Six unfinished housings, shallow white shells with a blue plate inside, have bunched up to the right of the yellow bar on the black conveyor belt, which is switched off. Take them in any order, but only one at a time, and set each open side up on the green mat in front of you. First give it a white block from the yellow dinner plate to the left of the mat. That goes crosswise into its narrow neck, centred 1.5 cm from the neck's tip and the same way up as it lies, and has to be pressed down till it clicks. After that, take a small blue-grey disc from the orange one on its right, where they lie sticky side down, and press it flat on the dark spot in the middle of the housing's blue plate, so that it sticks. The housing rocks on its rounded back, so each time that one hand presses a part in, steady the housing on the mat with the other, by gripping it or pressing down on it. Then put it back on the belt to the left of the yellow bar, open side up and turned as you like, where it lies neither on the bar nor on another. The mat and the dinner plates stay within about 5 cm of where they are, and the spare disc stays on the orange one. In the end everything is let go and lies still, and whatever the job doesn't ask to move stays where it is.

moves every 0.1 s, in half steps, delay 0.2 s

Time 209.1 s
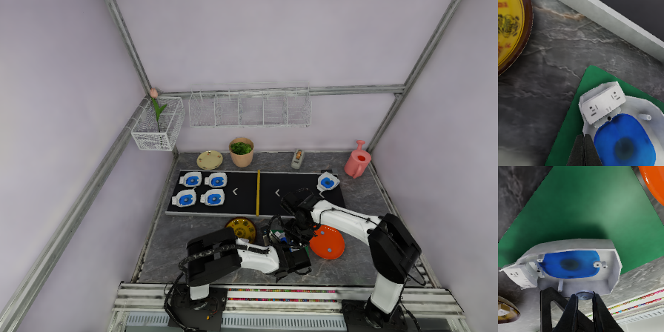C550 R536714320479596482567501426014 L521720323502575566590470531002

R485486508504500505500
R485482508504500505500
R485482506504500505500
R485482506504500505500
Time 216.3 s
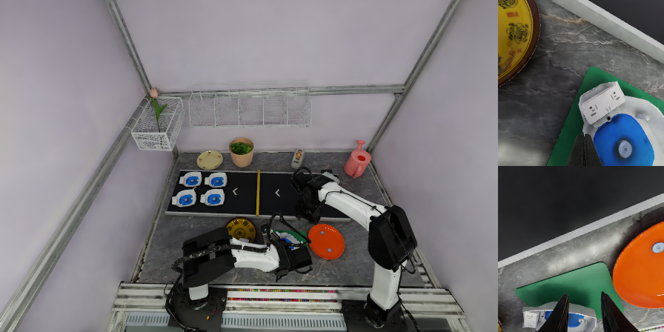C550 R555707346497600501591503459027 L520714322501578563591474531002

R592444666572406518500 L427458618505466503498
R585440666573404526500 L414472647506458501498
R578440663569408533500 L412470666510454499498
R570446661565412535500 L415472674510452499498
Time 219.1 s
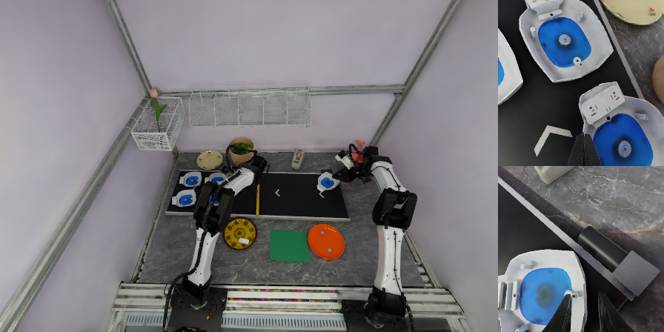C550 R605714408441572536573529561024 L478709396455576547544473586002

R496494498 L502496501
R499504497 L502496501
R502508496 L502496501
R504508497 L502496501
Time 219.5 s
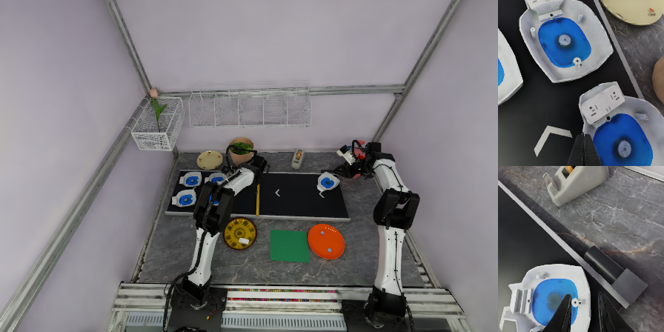C550 R604708410439568540572527564024 L478709396455576547544473586002

R501508498 L502496501
R501508498 L502496501
R501508498 L502496501
R500504500 L502496501
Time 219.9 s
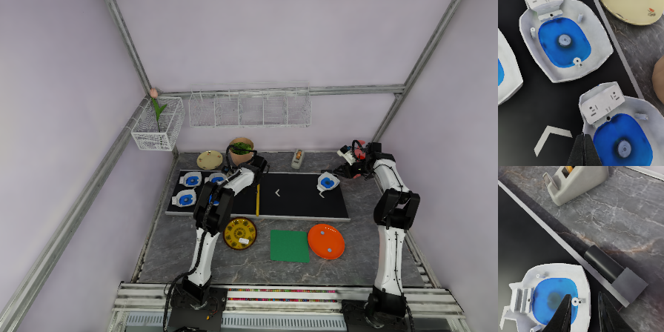C550 R604708410439568539572528564024 L478709396455576547544473586002

R500504500
R500504500
hold
R504518500 L504506500499502497498
R507532499 L507514499496502495498
R505542496 L505530498496502495498
R501542494498500499500 L505546498496502495498
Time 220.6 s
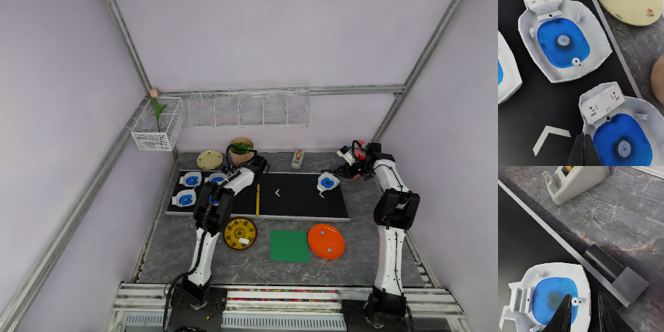C550 R604709410438568539572528564024 L478709396455576548544473585002

R499528497 L502550496495502497498
R500508504 L499554490491502500498
R501502507506500497500 L498548487491502500498
R500500504506500497500 L499538488491502500498
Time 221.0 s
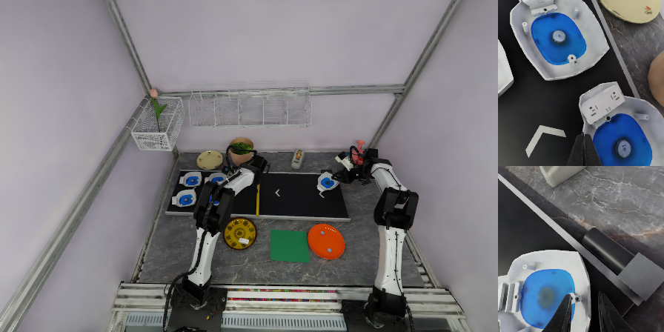C550 R604717407438569537572531563024 L479711397456576549544471585002

R498498504 L499532488493502501498
R497502501 L499530490493502501498
L499530490493502501498
L498530487493502501498
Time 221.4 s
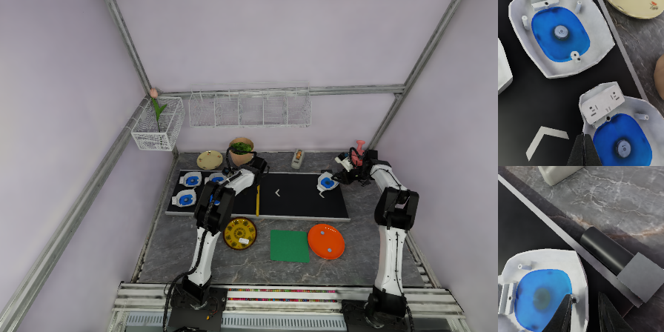C550 R604718408438569538572529563024 L479712397456576548544471585002

L498528487493502501498
L498518492493502501498
L501508498
L499508497
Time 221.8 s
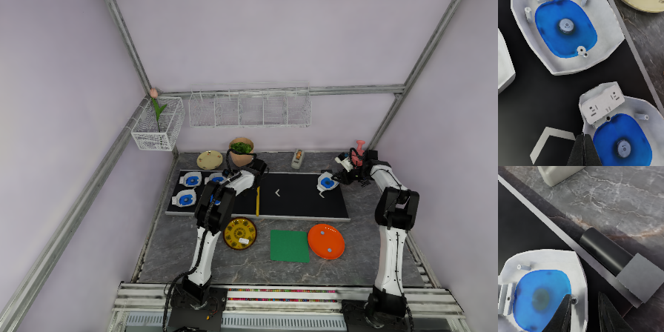C550 R604718408438569539572528564024 L479715396456577547544473586002

L499508497
L500508496
L500508496
L499506497
L499506497
L501506498
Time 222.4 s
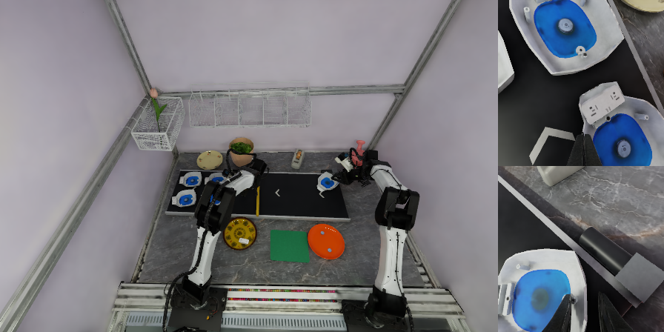C550 R604718408439569539572528564024 L479715396457577547544473585002

L502506496
L500506496
L500506496
L500506496
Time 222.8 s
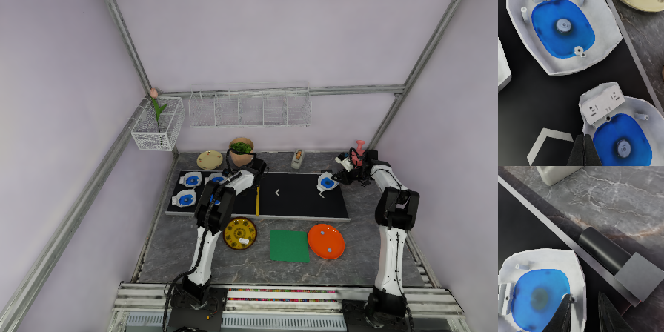C550 R605718408439569539572528563024 L479715396457577547544473585002

L500504496498500499519
L500504496498500499519
L499496497500500500514
L498474504506498501500
L500464504507498499500
L500454504510498499500
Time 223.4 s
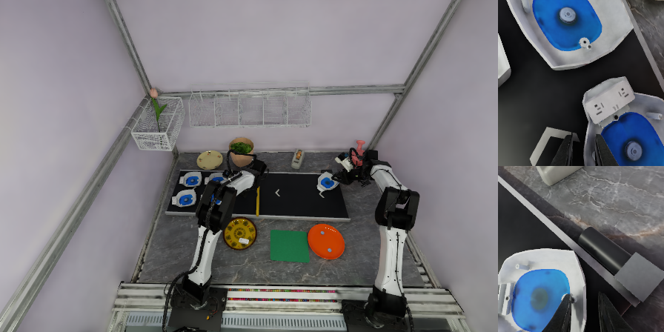C550 R605718408439569539572528563024 L479718395457579545545476586020

R499500497497500501476 L501420507514498496500
R499500497497500501476 L501386510520498493500
R498498499499500502492 L507382492516496488500
R499500502500500500493 L510382481516496483500
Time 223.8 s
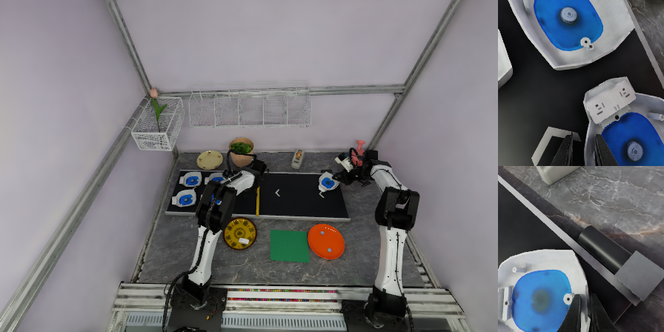C550 R605718408439569539572528563008 L479718395457579544545477586020

R499494502500500500493 L517400434503494477506
R500490500 L524424388490492472506
R499454497 L527444337476490464507
R500418496 L536452311467490460500
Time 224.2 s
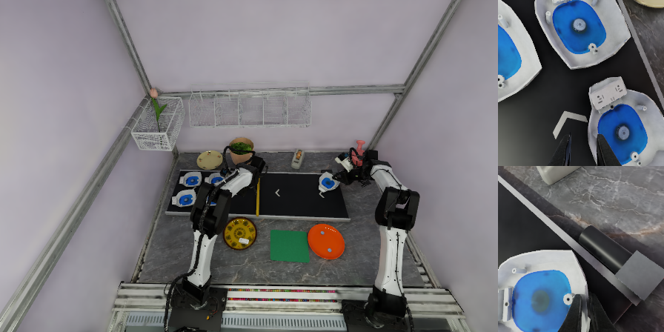C550 R605718408439569539572528563008 L479709386463584539542478588025

R500394500 L540454299466486454505
R501378503509500500493 L540456299465484451500
R496404498511502501493 L540472312468482453500
R491440491506504501493 L539486328472482455500
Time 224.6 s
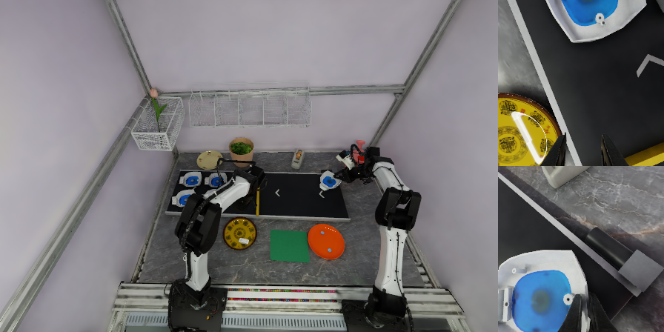C550 R605711407440571537573530562008 L483706359476595520538490592031

R484472480504510502493 L531514371481484464500
R482490479504514502493 L525534407490486472500
R475490475506518501493 L520536454499488481500
R470476484514520499493 L518528487508492486500
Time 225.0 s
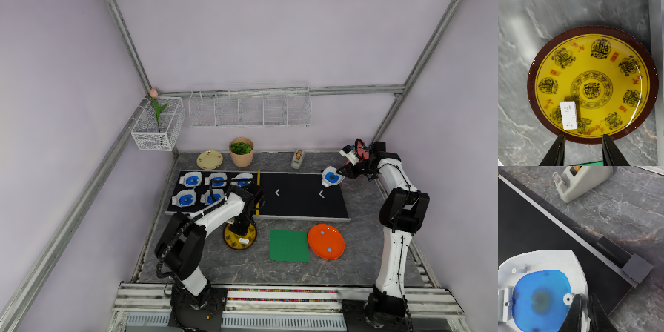C550 R604704401441571538575531558008 L485710329493600498531504595032

R464468483517524498493 L520502513514494487500
R465464481519528499493 L518492517515494490500
R462466473519532499493 L514486517515496494500
R461472467516536500493 L511486513512496495500
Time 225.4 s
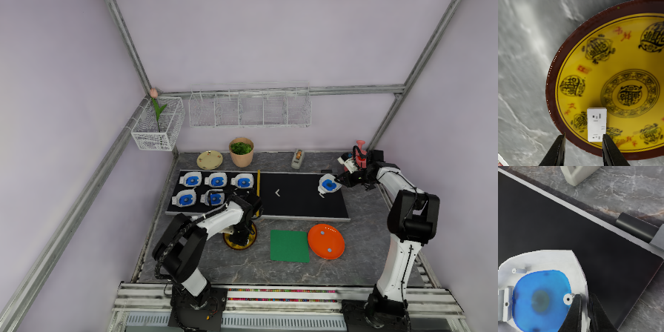C550 R598704391446573543581531550008 L486716326497600495529505595032

R458472459516542500493 L508486511512496495500
R458472457516546500493 L508486511511496497500
R453472445516552500493 L507486508511496497500
R451472439516558500493 L503486506510498499500
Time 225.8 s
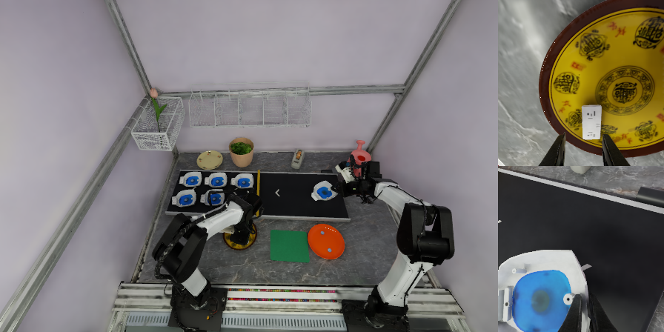C550 R590704378456574551589529535008 L487716327498600497528504596032

R449474427516564500493 L501488507507498499500
R450476421515568501493 L497494505
R454478416515572501493 L496500503
R457478415513572500493
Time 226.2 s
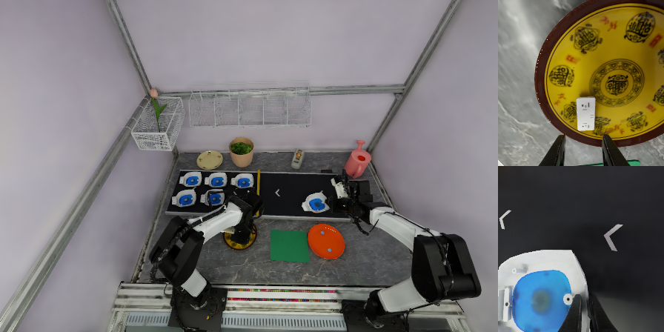C550 R580703361469575559595526517008 L488714327500600500527500596032

R462480418512572502493
R469486415512572502493
R477494412509574500493
R481500408507572499493
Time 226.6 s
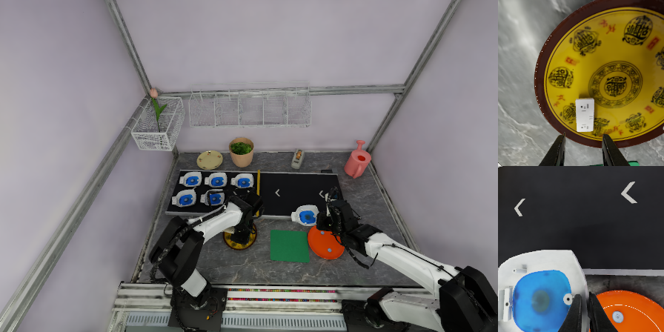C550 R566701343485573567597525495008 L488714328499600501527499596032

R480498414509570500493
R474488422512566502493
R469502440513558505493
R471518453515548506493
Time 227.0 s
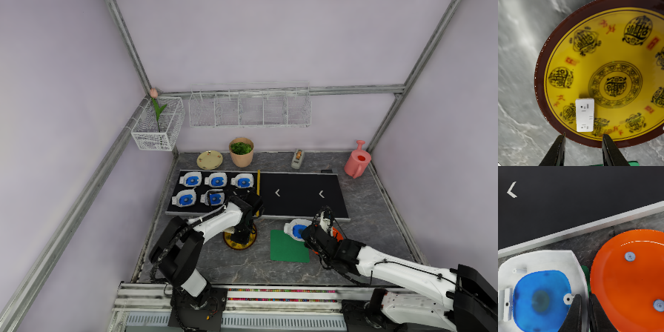C550 R557702326502574567593523473008 L488714328499600501527499596032

R489540474512536502493
R498548487512526499493
R504534502512518499493
R506522506513510498493
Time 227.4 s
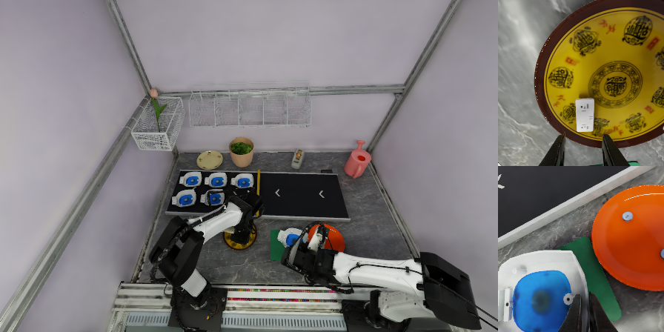C550 R551707317513573567587524457008 L488714328499600501527499596032

R506510506511506497493
R503504506511504497493
R502502508509502496493
R502502508510502494493
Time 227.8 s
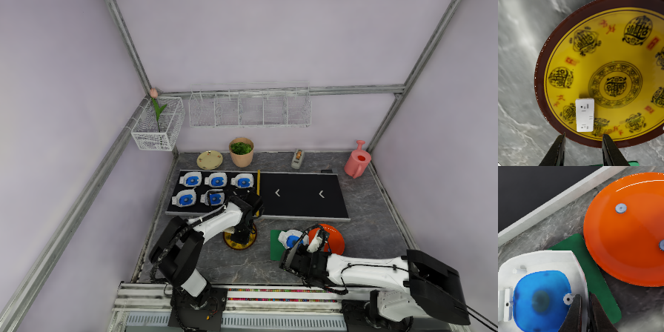C550 R551710316516573567584525453008 L488714328499600501527499596032

R502502508510502494493
R503502506508502493493
R502502505507500495493
R503500504
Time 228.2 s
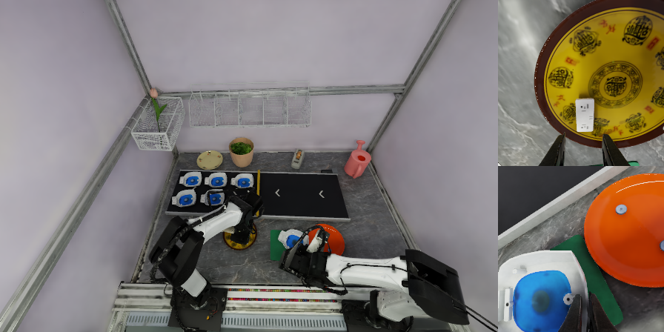C550 R551711316517571568584525452008 L488714328499600501527499596032

hold
hold
hold
hold
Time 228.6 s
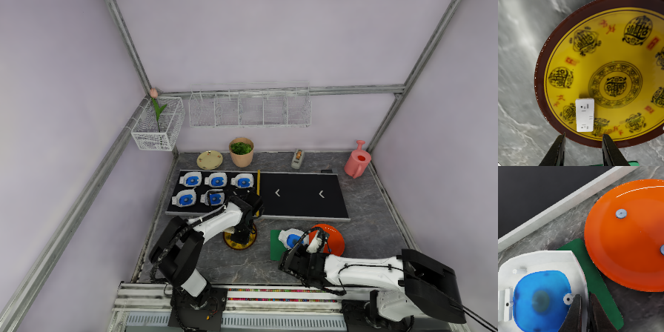C550 R551711317518569570584526453008 L488714328499600501527499596032

hold
R492510498495504502493 L504512505501498498500
R484516496492510502493 L507524508
R462526498488514505493 L506530506
R444526499485516508493 L504534502
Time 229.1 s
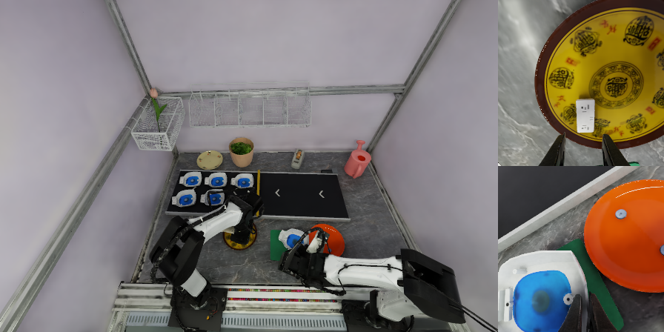C550 R551712317519569570584525452008 L488714328499600501527500596032

R449520497486512509493 L501530498
R469512495489508508493 L504526502
R489506492491506504493 L504524502
R495502493492504502493 L504526502
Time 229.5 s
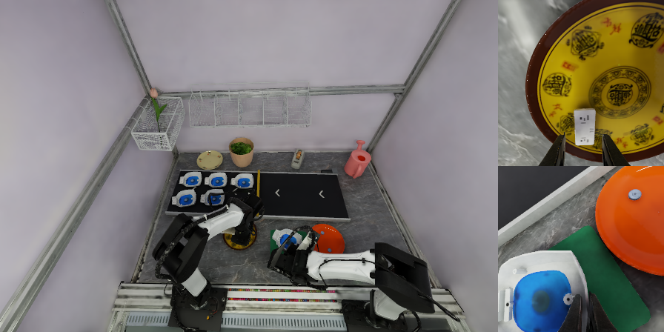C550 R545715318522571567581525447008 L488718328499600500527500596032

R491506495494502503493 L501522498
R489508494493502505493 L499518497500498500500
R489524494493502505493 L501512498
R488538496493500505493 L499510497
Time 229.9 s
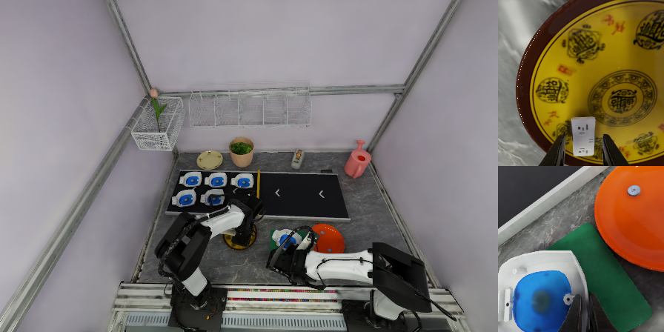C550 R544716318523572566580525445008 L488721328499600501527500596032

R492542493494500503493 L498508499
R498540492492500502493 L498508499
R498526492492500502493 L498508499501498498486
R495516493494500503493 L499506497500498500486
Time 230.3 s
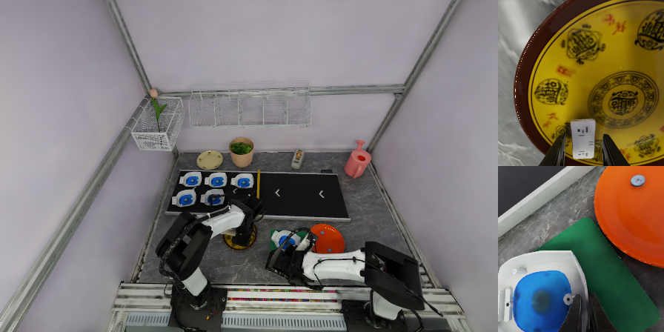C550 R544720318523572566580524445008 L488721328499600501527500596032

R497512494494500503493 L501504498500498500474
R498512492493500501493 L502502501500498500481
R499510493493500501493 L500496500500498500483
R499510493493500501493 L500492500500500500483
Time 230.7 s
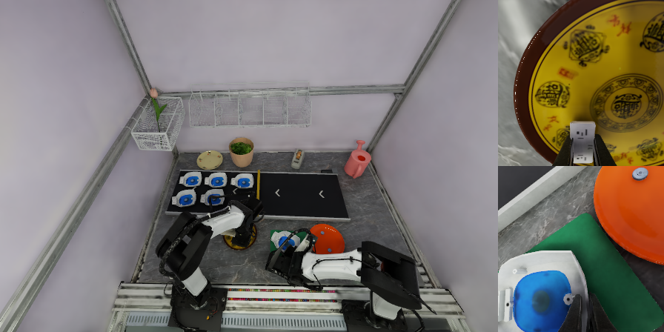C550 R544721318522572566580525445008 L488722328499600500526500597017

R499508493493500501493 L500458500500500500483
R500506496 L499424502
R499504497 L504410502501510498490
R499504497 L506410501504518497490
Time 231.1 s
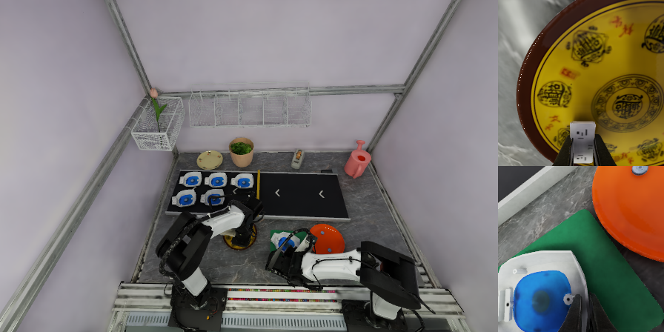C550 R544722317522573565580525445008 L488721328498600500526501597017

R501504498 L513440493500548500490
R501504498 L521466491496574503490
L541480495499608502490
R499502497 L555486500499632502490
